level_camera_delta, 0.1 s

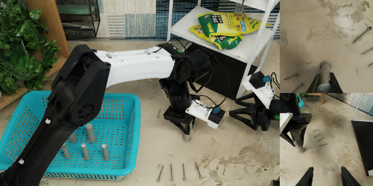R 266 610 524, -78 42 46, 51 0 86, 50. L 128 662 492, 28 94 -18, -54 0 -84, 19. Camera 713, -1 72 69, 100 2 0

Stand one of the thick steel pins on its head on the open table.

R500500500500500500499 L502502497499501500481
